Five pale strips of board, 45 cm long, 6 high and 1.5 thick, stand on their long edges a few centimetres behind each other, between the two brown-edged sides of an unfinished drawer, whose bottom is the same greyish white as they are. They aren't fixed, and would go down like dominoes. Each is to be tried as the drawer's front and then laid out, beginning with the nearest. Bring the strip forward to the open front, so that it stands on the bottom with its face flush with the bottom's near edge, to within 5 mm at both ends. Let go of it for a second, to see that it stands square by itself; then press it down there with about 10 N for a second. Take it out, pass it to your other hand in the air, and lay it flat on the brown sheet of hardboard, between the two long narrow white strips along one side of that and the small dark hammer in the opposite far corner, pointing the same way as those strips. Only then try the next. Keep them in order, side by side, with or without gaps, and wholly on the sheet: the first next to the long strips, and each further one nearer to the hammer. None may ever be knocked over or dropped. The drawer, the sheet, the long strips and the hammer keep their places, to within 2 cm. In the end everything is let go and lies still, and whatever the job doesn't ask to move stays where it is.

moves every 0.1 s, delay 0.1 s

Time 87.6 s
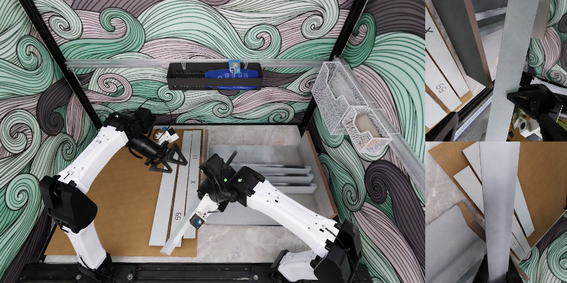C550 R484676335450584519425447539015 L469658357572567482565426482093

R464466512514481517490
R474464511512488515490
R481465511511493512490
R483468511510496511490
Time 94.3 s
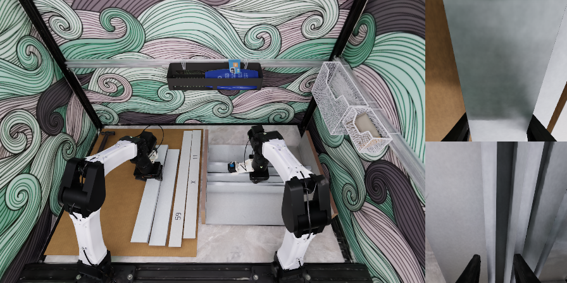C550 R541697367499600507502493600037 L433713377509600502600491497061

R502514494495500499500 L482509498499497509490
R502513493494500499500 L482508496499497510490
R502513492494500499500 L481508495498497510490
R502513492494500499500 L481508495498497510490
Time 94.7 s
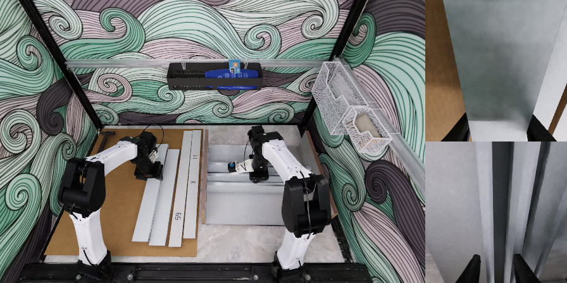C550 R541698368499600508502492600037 L433714378509600503600491497061

R502511492494499499500 L483507495498498509490
R501507494496499499500 L486505496498498507490
R501503496 L490503497499499505490
R500501496 L495501498499500503490
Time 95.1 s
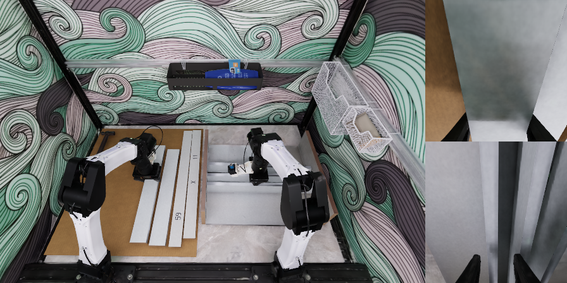C550 R541700367500600504502496600037 L429715377502600502600498499061

R500500497 L498500498
R500500497
hold
hold
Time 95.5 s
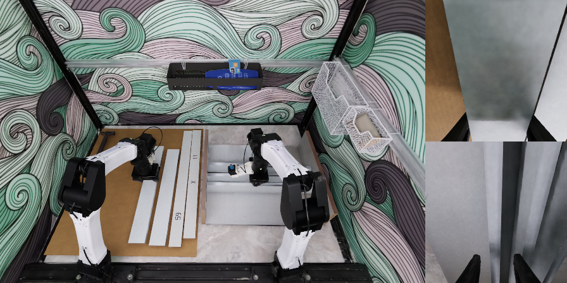C550 R542701366500600503502497600037 L428716376501600501600499499061

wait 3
R500503500 L501504500
R500507500 L501509500
R500513501 L501512500499500499490
R499516504 L501515501
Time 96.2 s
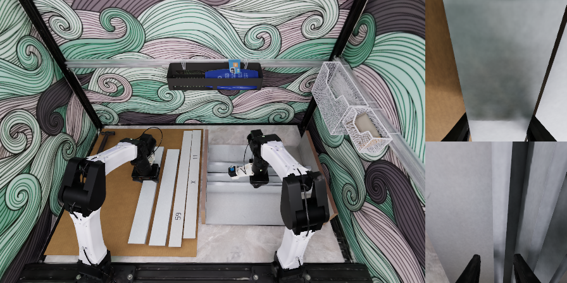C550 R542703364501600500502500600037 L428717376500600500600500499061

R499519507 L502515502
R498521508503500500500 L502515502
R498518509503500500500 L502512503
R498515509503500501500 L502511502
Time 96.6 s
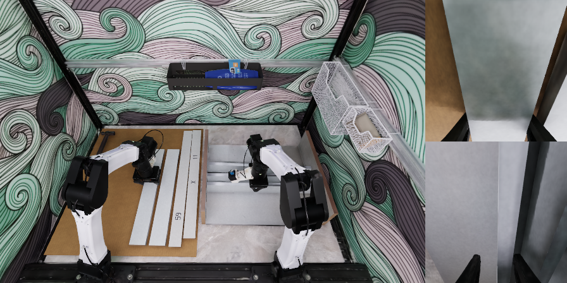C550 R542709363502600499502501600037 L428720376500600500600500499061

R499508510504500501500 L502510501
R498504508503500501500 L502510501
R498502507503500501500 L502510501501500499514
R498501506 L501510501501500499505
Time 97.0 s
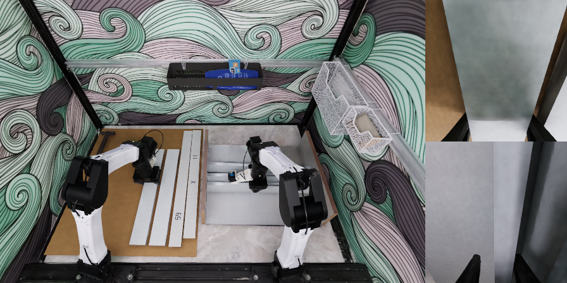C550 R542710364501600501502499600037 L428721376500600500600500499062

R499501506 L501510501
R498501505 L501506501
R499501504 L502506500
R499501503 L502506499
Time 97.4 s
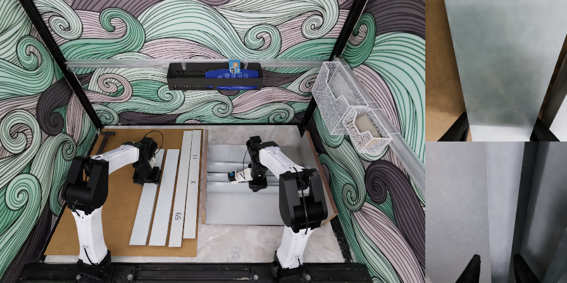C550 R542711365501600502502498600037 L428721376499600500600501499066

R499501502 L502506499
L502496499
L502487499
L502472500
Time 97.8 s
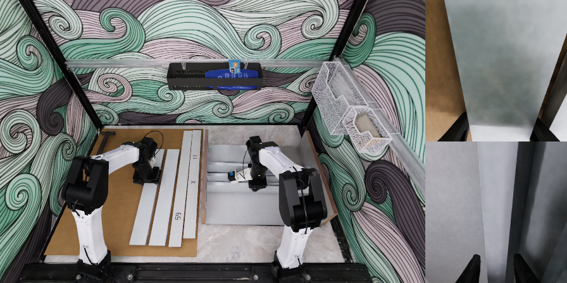C550 R542711366501600503502497600037 L428721376499600500600501499065

L502457501
R500499500500500500463 L508433499500501496500
R500499500500500500463 L513414494500502493500
R500491496500500500484 L530408482499505482508
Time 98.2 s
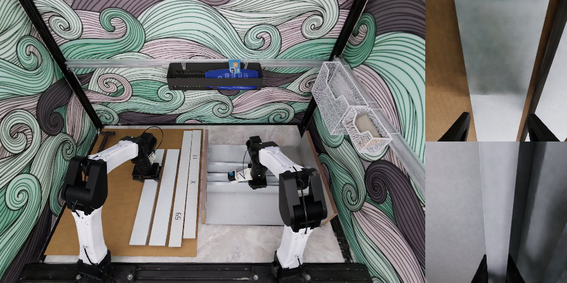C550 R542711365501600502502498600015 L430710378502600499600498499065

R499483492500500500486 L543411469497508473508
R499480475500500500486 L555420458494511467512
R500478458500501500486 L563425455493513464507
R499480442 L567424457494514461510
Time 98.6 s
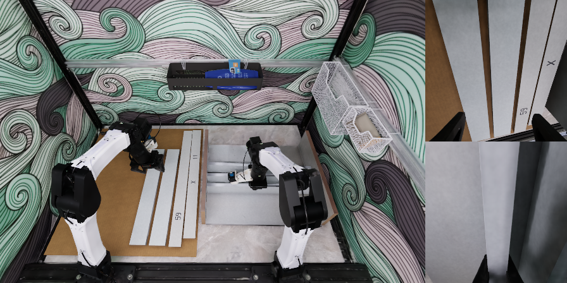C550 R542710360501600501502499600015 L443688372529596496595471494080

R498483436 L567421457495514460507
R498492439 L562422461496512461509
R498498444 L556424463497511464505
R499503458502502500490 L542438469498509471500
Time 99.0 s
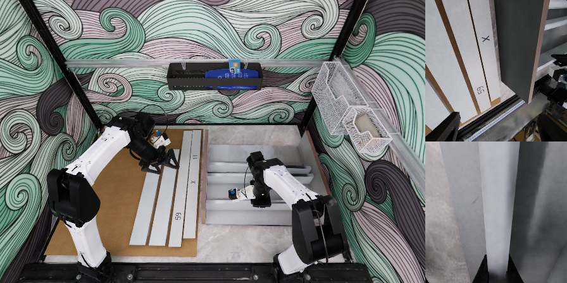C550 R542709339501600500500500600015 L461672363559580486579440487091

R499505470503502501490 L531449475499507478500
R499504485504502501490 L518461482501504485500
R498501493504502501490 L510468487503503490500
R498498498504502500490 L506473490504502492500
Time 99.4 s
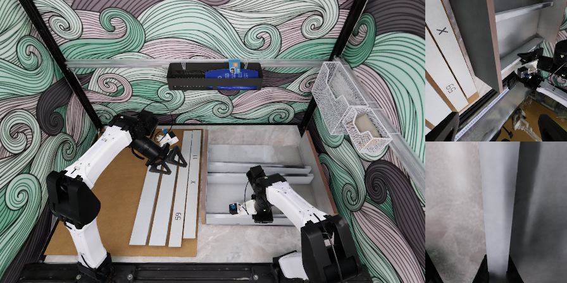C550 R542711331501600500501500600015 L468665359569570481569429486091

R498498499503502500490 L504475491504502494500
R498498499 L503475491504502495500
R499498499 L503476491504502495500
L502479492504502496500
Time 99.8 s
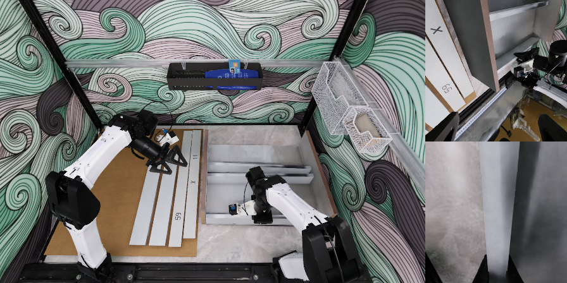C550 R542711331501600501501499600015 L469662358570568481567427485091

L502486494503501497500
L501495498
hold
L500504502
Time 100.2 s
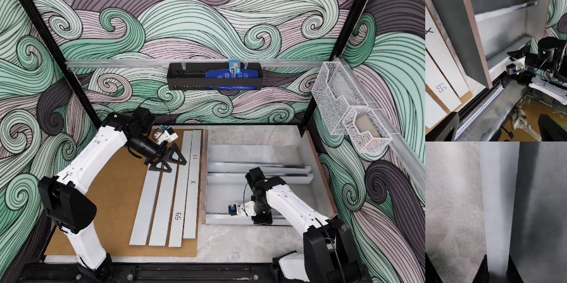C550 R541711331501600502502498600015 L469658357572567483564426482091

L500504502
L500504502
L500504502
L500504502
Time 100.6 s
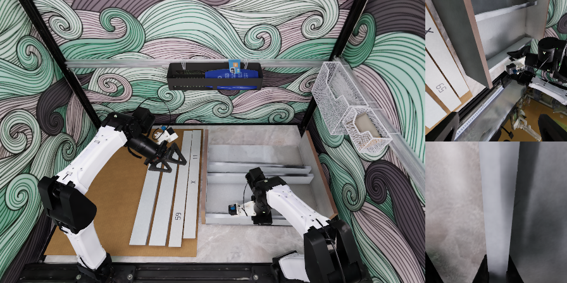C550 R541711331501600503503497600015 L469658357572567483564426482091

L500504502
L500503501
L500503501
L500503501
L500503501
L500503501
L500503501
L500503501
L500502500
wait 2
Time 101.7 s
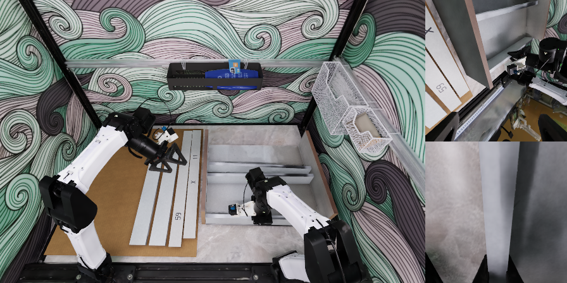C550 R541711331501600503503497600015 L469658357572567482565426483091

hold
R500501501
R500502501
R500502501500500501520
R500502501500500501520
R500502501500500500517
R499502500
R499503500
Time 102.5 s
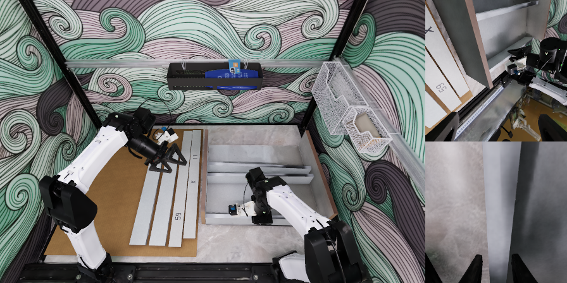C550 R541711331501600503502497600033 L469658357572567482565426483091

R500503500
R500495500
R500487499
R499477499
R499471499
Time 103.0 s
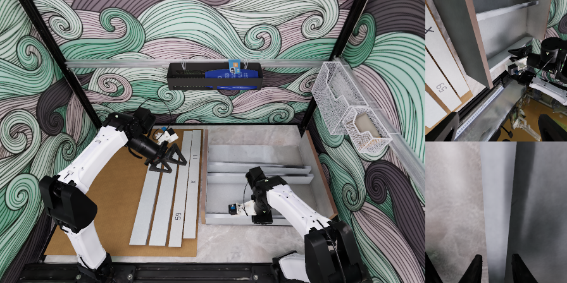C550 R541708332501600504502496600033 L469659357572567482565426483091

R500475497
R502482493497500500500
R503491491496500500467
R502495493497500500467
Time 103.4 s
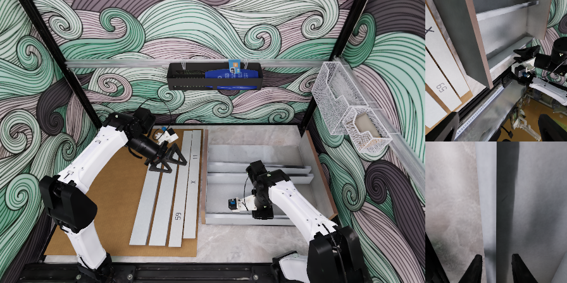C550 R541702332501600505502495600014 L469659357572567482565426483091

R501496495498500500486
R500496497
R499496498
R499496498
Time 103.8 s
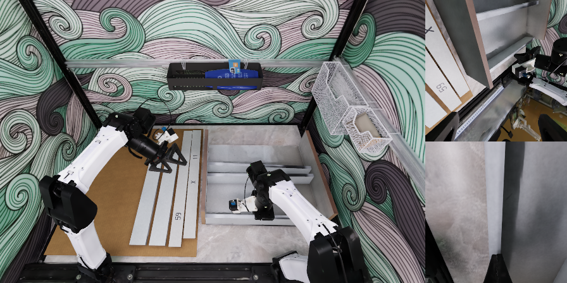C550 R541702331501600503502497600000 L469659357572567482565426483091

R499501498
R499506498
R499511498
R499515498
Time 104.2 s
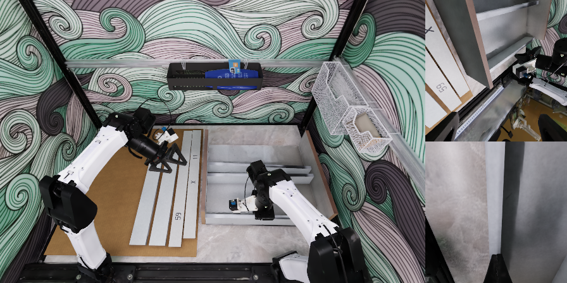C550 R541702331501600504502496600000 L469659357572567482565426483091

R500518498
R500519499
R499517500
R499515500
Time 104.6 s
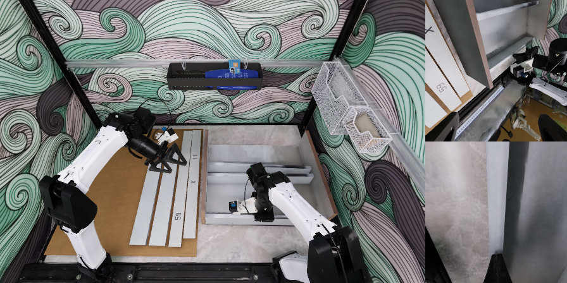C550 R541705331501600504502496600000 L469659357572567482565426483091

R499512500
R499511498
R500510497
R500510497
